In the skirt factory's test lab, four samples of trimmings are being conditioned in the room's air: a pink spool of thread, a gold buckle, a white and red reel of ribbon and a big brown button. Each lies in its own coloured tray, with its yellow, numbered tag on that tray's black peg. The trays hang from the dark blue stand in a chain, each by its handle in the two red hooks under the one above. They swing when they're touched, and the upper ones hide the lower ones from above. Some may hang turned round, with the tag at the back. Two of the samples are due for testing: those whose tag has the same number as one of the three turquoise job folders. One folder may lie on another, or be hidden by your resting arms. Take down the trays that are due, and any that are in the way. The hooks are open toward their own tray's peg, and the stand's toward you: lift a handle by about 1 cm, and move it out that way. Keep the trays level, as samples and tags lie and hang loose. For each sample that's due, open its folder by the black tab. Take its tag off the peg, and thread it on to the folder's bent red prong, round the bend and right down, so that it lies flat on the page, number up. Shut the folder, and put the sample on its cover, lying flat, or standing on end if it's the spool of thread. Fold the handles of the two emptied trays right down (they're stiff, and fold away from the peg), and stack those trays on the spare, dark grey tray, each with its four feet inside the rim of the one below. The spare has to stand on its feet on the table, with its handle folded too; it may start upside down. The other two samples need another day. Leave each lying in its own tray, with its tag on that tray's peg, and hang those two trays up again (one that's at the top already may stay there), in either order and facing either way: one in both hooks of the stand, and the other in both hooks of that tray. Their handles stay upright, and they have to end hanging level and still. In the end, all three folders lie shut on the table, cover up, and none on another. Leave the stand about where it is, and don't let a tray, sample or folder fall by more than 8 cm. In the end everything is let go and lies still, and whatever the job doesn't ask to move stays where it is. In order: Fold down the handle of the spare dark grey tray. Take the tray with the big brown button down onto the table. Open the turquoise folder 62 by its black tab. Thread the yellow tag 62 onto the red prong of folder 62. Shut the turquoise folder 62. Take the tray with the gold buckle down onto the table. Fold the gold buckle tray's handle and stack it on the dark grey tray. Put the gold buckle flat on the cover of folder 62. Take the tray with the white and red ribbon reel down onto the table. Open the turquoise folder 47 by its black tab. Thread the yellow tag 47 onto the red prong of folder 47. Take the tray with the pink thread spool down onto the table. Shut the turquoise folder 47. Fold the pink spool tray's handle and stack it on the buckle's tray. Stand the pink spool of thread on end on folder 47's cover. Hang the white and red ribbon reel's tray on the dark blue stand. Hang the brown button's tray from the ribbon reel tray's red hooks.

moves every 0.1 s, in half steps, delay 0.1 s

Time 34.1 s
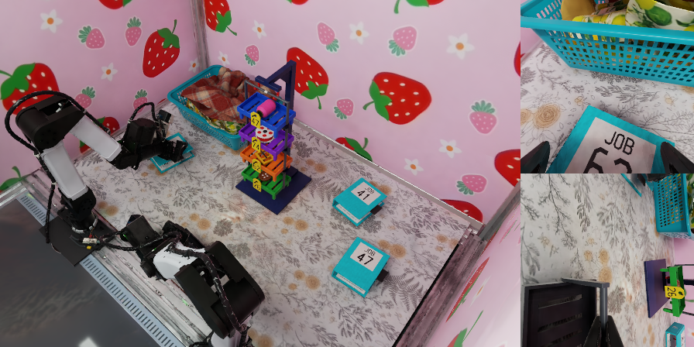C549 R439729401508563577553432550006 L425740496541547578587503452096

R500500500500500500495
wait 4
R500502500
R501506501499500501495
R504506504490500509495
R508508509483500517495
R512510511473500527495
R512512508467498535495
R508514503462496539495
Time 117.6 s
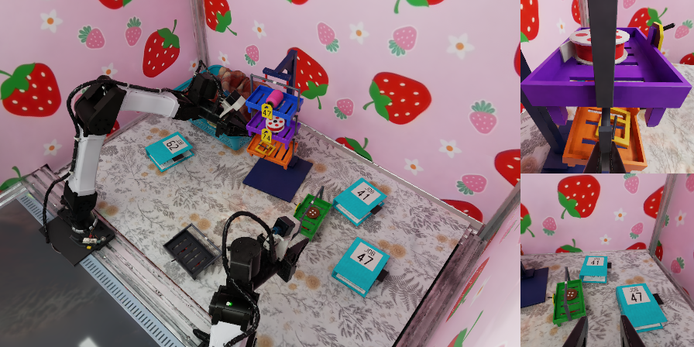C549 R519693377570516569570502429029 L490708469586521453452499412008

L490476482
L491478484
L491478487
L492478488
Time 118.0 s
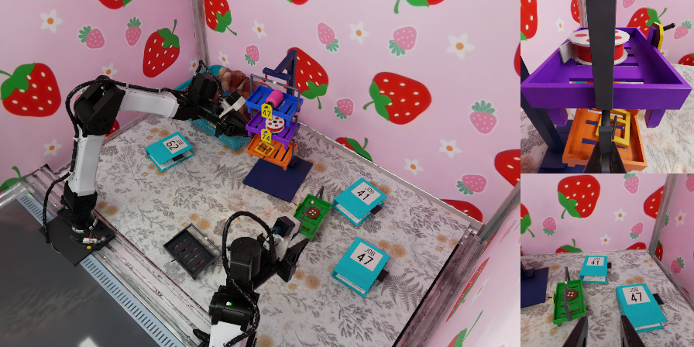C549 R519693377570516569570502429029 L489708469585521453452498412008

L492478488
L492478488
L494478490
L496480496
L499482499503502495494
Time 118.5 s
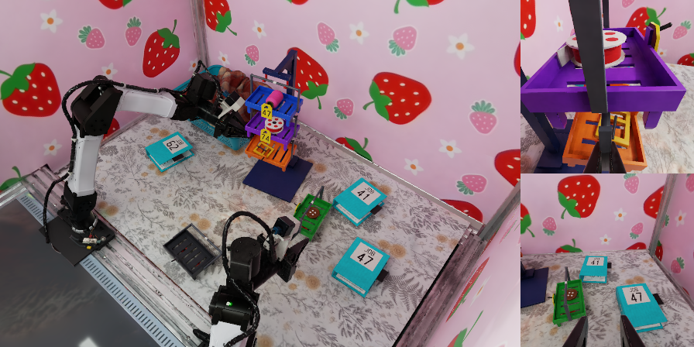C549 R519693377570516569570502429029 L488707467585522453452497412008

L499490501
L500494500
L500494500
L500494500
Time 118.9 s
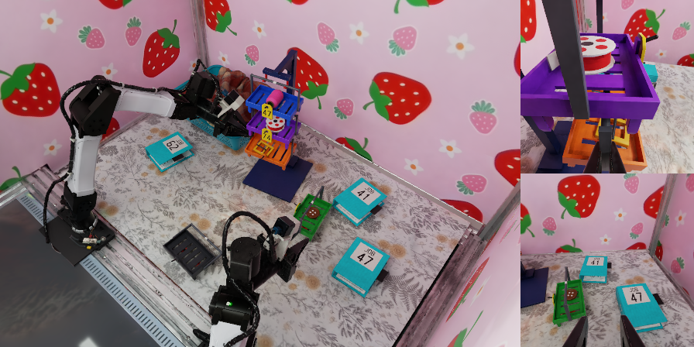C549 R519693377570516569570502429029 L488706467586522453452498412008

L500496500
L500494500
L500494500
L500496500
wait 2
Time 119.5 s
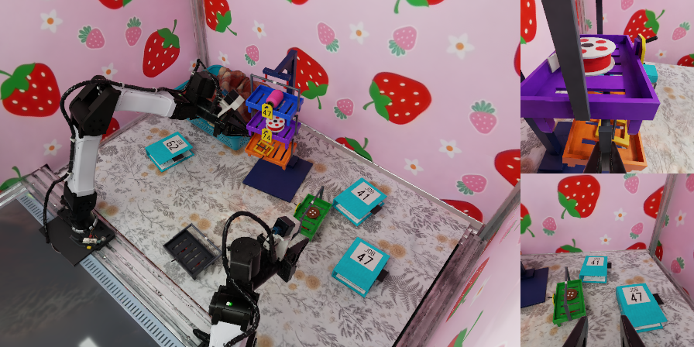C549 R519693377570516569570502429029 L488706467586521453452499412008

hold
hold
hold
hold
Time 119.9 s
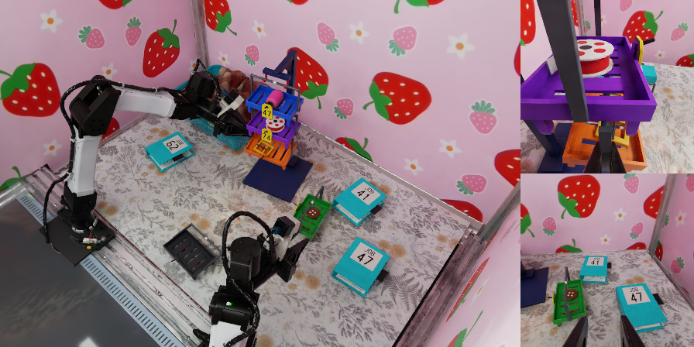C549 R519693377570516569570502429029 L488706467585521452451499413008

L497510497
L494518490
L494534490
L495546491
L492542485
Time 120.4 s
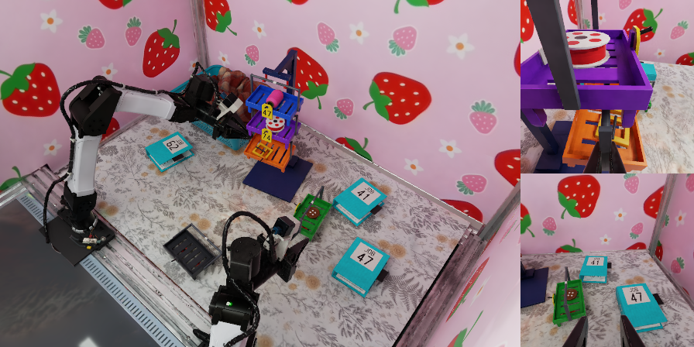C549 R519693377570516569570502429029 L487708466585520452451499413008

L489544478
L473536454
L463520437
L465498443
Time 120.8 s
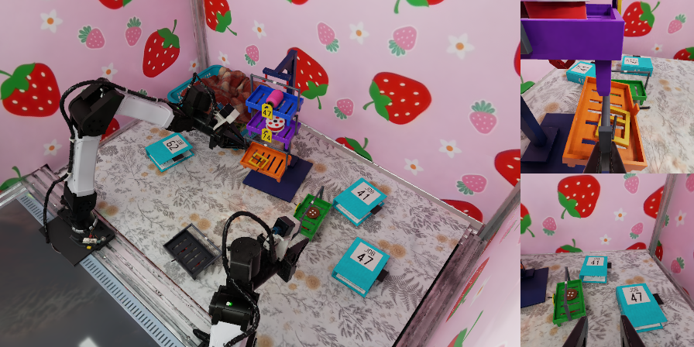C549 R519693377570516569570502429029 L482716459584521451450497413008

L468486446504496496494
L466492447503494497494
L475506463500492503494
L479528468498498504494
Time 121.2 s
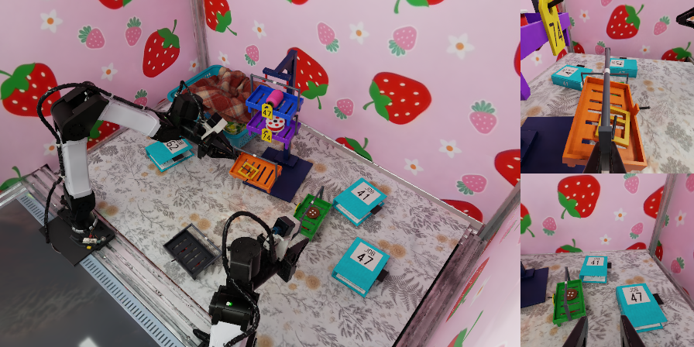C549 R519693377570516569570502429029 L476713449584519449448500415008

L482544476500500503494
L473564470498504507494
L470570463497510505494
L475566463500514503494
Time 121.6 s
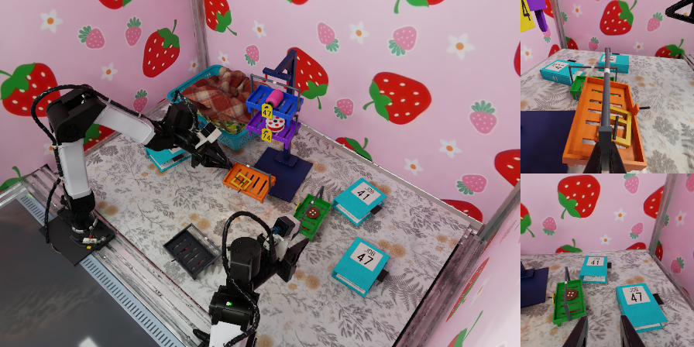C549 R519693377570516569570502429029 L472719445583520447447498415008

L477572465500516500494
L478580466500516503494
L475584466497516505494
L480566475498512504494
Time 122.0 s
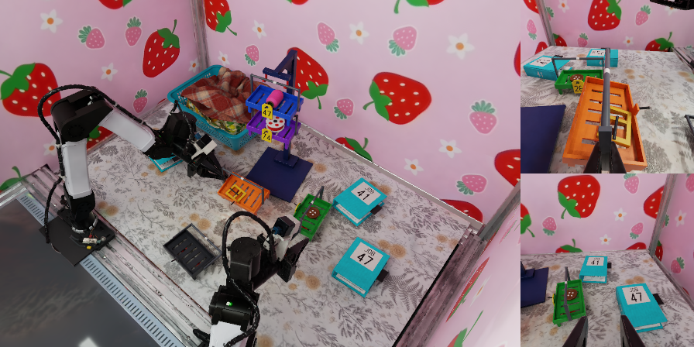C549 R519693377570516569570502429029 L468726440579520442441499419008

L484554479498512504494
L486552481498510504494
L486556481497510505494
L486560481495510507494
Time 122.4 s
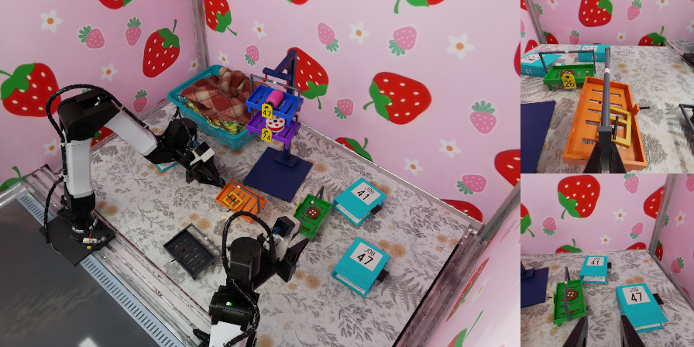C549 R519693377570516569570502429029 L467730439577519439438501422008

L486554481494508508494
L487550482494506508494
L490548485495506507494
L491546487494504508494
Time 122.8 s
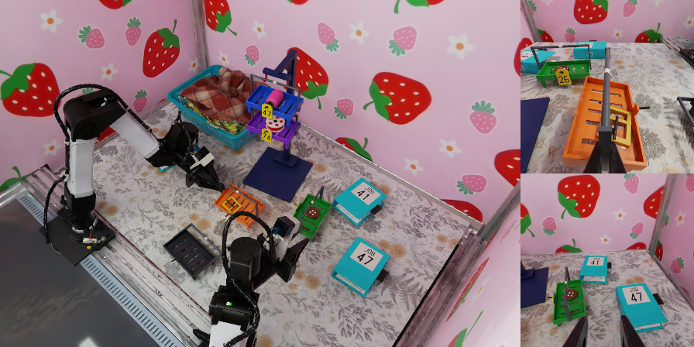C549 R519693377570516569570502429029 L466733438576519437436501423008

L489548488495504510494
L489548488495504510494
L489546488494504508494
L489542488492502509494
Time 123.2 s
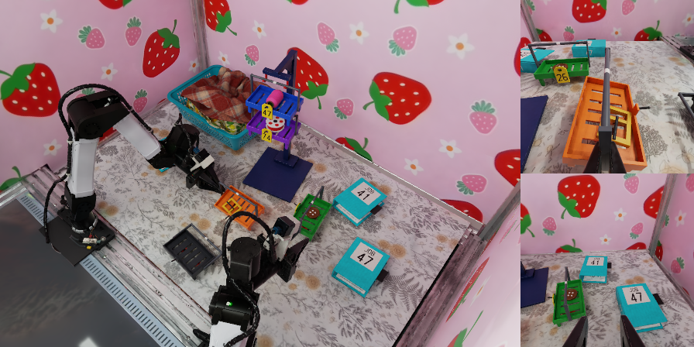C549 R519693377570516569570502429029 L466736438575519437435502424008

L489536488492502509494
L489532488492502509494
L489532488494502511494
L489534488492502512494
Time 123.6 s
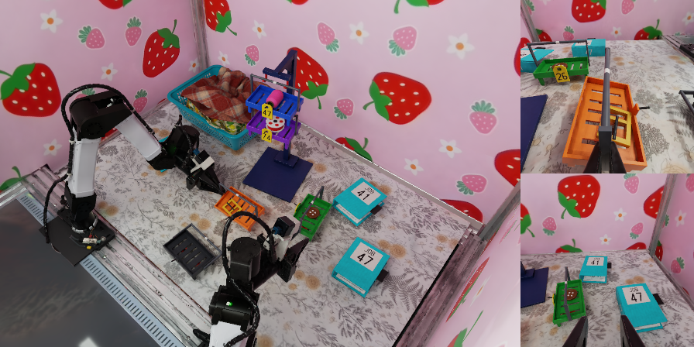C549 R519693377570516569570502429029 L466736438575519437435503424008

L489530488494502511494
L492524491494502508494
L493518493495500507494
L495518494495500507494
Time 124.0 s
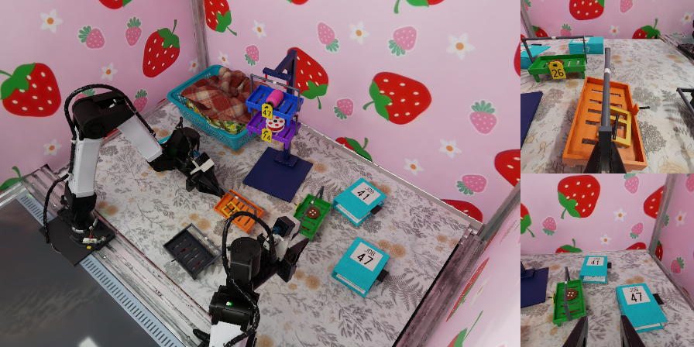C549 R519693377570516569570502429029 L466738437574519436434501425008

L495518497497498508494
L495516497495498510494
L496516498495498510494
L496516498495498510494
L500514503489498515494
L505510506485498519494
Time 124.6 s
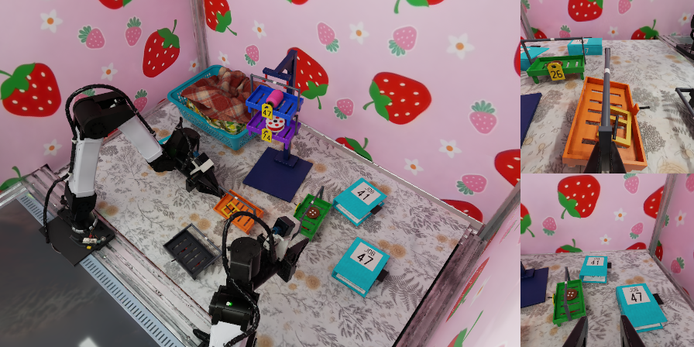C549 R519693377570516569570502429029 L466738437574518435434501425008

L507508507485498519494
L505510509482498522494
L508508512477498523494
L510506515475500523494
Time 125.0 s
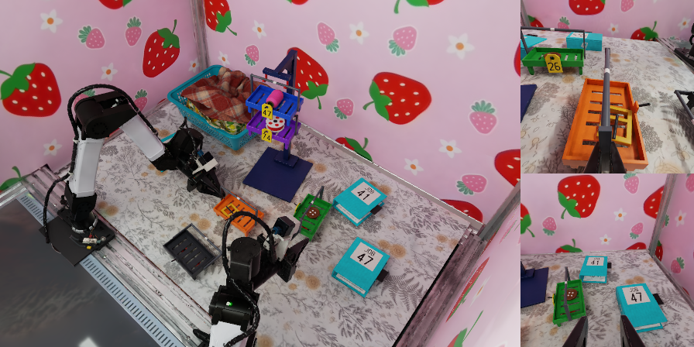C549 R519693377570516569570502429029 L466739437572520434434490425008

L513506521475498523494
L510506520482496519494
L506504519489494515494
L505504517495492510494
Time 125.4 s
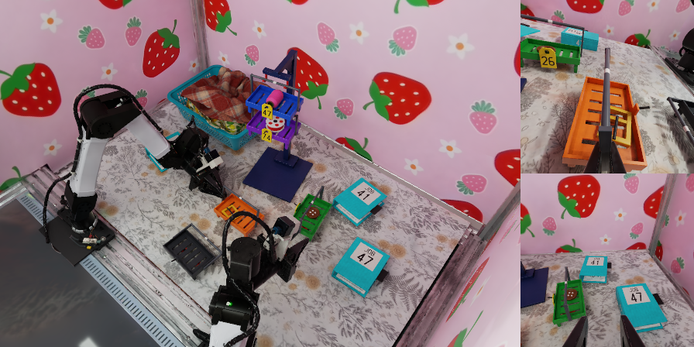C549 R519693377570516569570502429029 L467740437569518430433477429008

L503504516498492507494
L503504516498492507494
L503504516500494506494
L503504513501494504494
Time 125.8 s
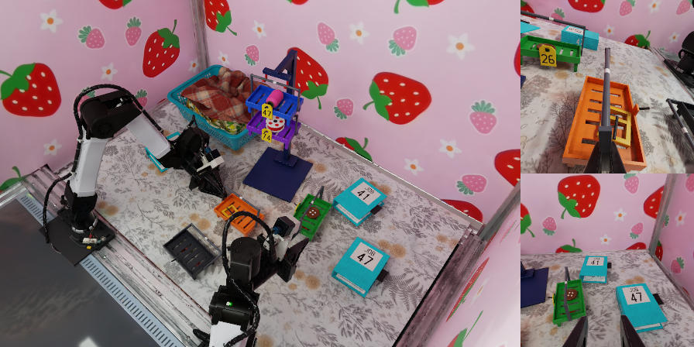C549 R519693377570516569570502429029 L467740437569518430434474429008

L503504513501494504494
L503504513503494503494
L503504513503494503494
L503504513
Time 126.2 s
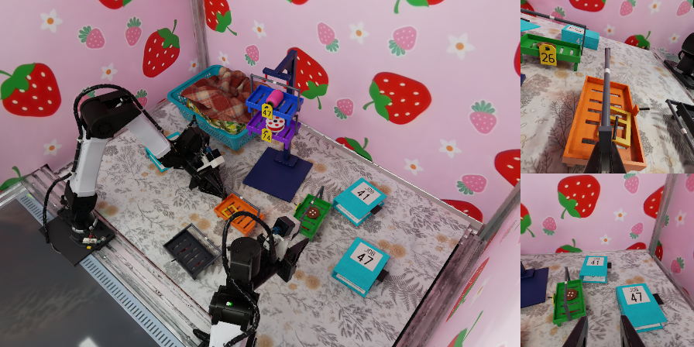C549 R519693377570516569570502429029 L467739437569518429435473429008

L502504511
L504502510
L501502504503498500526
L500500500500500500526
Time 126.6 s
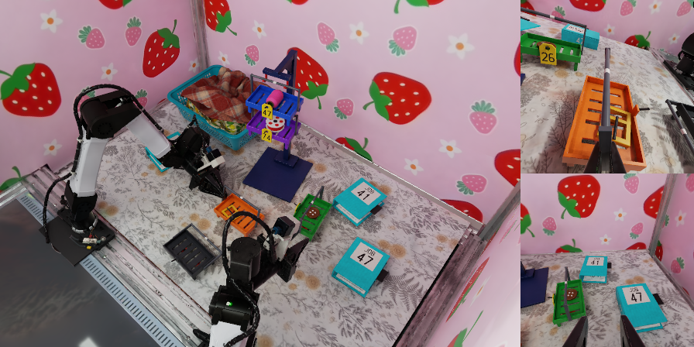C549 R519693377570516569570502429029 L467740437569519430436472429013

L499496499500502497519
L502484496502504490500
L495458507504506486500
L489438518507504483500
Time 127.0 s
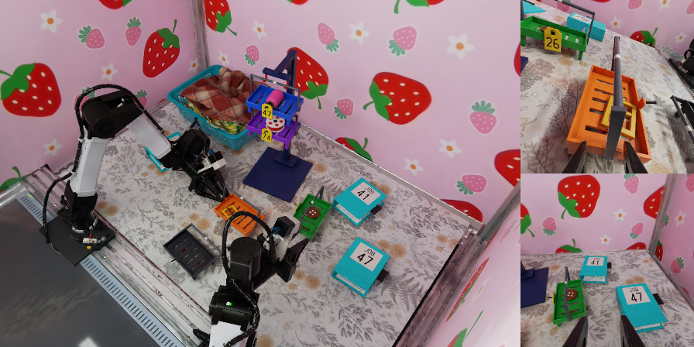C549 R519693377570516569570502429029 L466743438569522431440465428032

L482420524512504481500
L482396524518504476500
L478402506534506472500
L472422490545506476500
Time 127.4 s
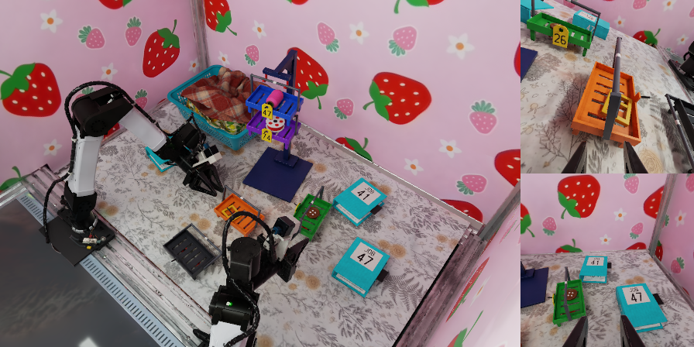C549 R519693377570516569570502429029 L462739442571525434443464426032

L470442473554506479500
L470456466558506484500
L481458463560504484500
L492456464562504483500
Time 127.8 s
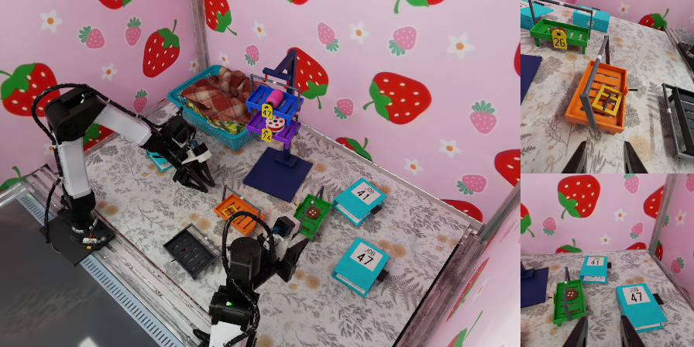C549 R519693377570516569570502429029 L455733439571540442444483419032

L504456465562504483500
L513454470562502483500
L523454472562500483500
L530452473560500484500
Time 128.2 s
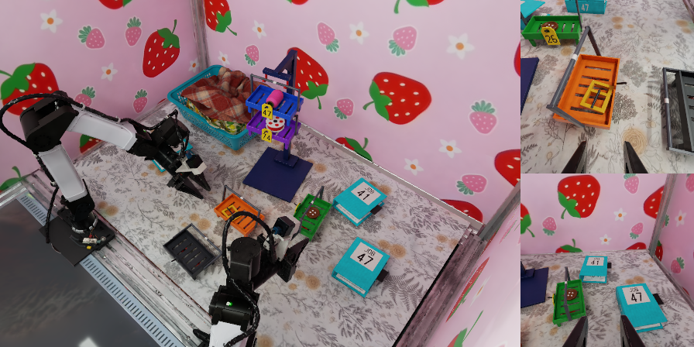C549 R519693377570516569570502429029 L454732433570554453443502418032

L538450477560498484500
L545448481559498482500
L558440484562496480500
L570426489561496475500
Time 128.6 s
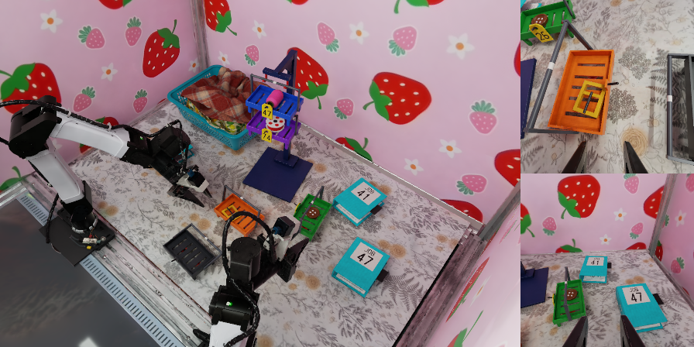C549 R519693377570516569570502429029 L455733427566568468442520421032

L583418491561496473500
L590418496560496474500
L594428497557496477500
L588436497551496479500
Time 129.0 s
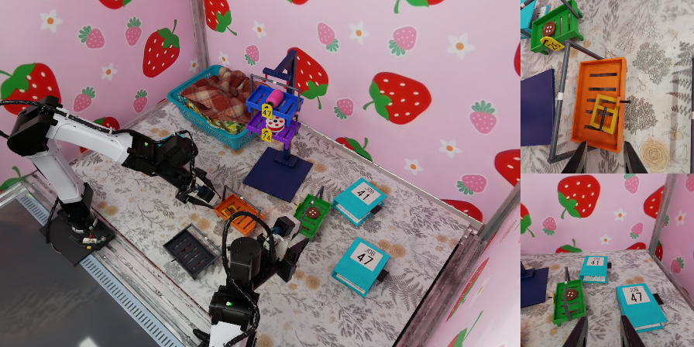C549 R519693377570516569570502429029 L465729424566574492442544431032

L575436500541498477500
L567442500528500475500
L561446499517502474500
L560450495510504475500
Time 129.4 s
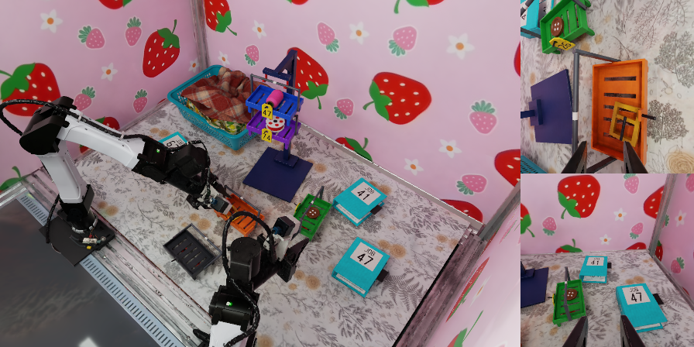C549 R519693377570516569570502429029 L470730426565576505443553438032

L562444488507508472500
L565436483505508469500
L566434481503510468500
L568434480502510466500
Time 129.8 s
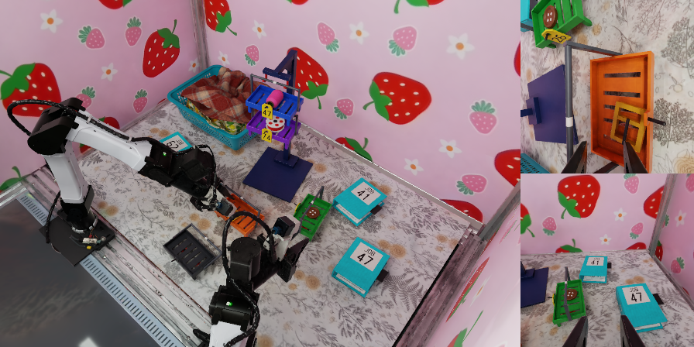C549 R519693377570516569570502429029 L472733427562578509442554439032

L566434481502510466500
L561432481501510467500
L557428479501510467500
L554424479501510467500
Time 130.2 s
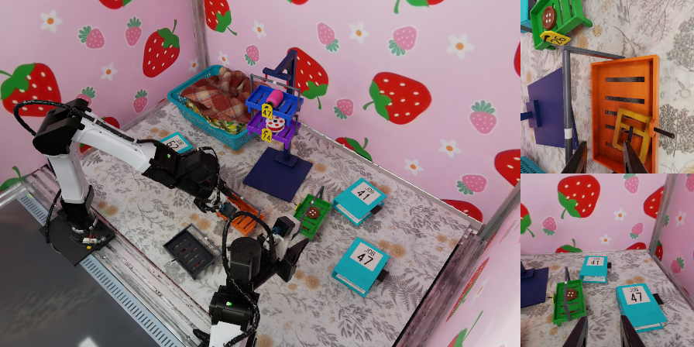C549 R519693377570516569570502429029 L474735427563577510442555440032

L551426479499508469500
L551426479499508469500
L551428479499510469500
L545434481499508472500
L533448489499506477500
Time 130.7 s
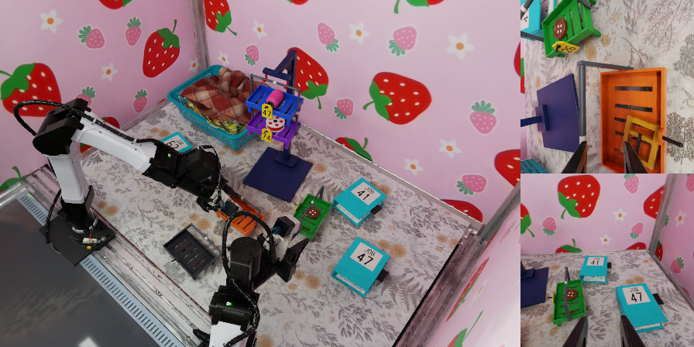C549 R519693377570516569570502429029 L478731426567573509444559442032

L522460491498504483500
L513470494498502486500
L509478495498502491500
L503486497
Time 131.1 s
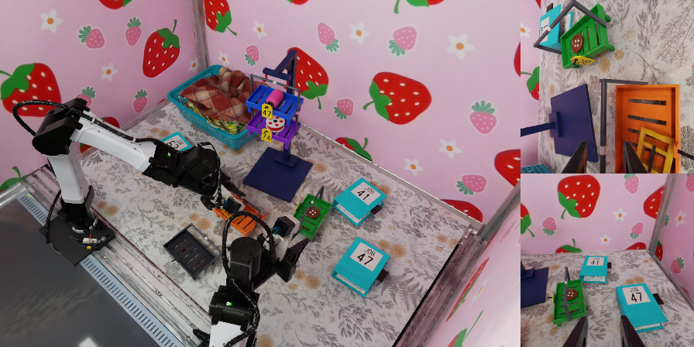C549 R519693377570516569570502429029 L481726425573568508448563442032

hold
hold
hold
hold
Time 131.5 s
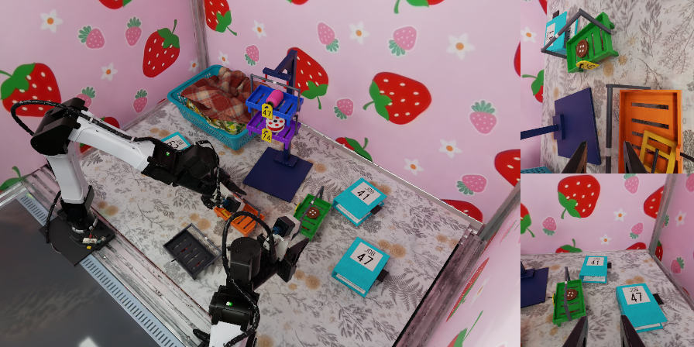C549 R519693377570516569570502429029 L481726425573568507447563442032

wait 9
L510514499
L521522500
L530528500
L528530499
L526532499501502501500
L524528500
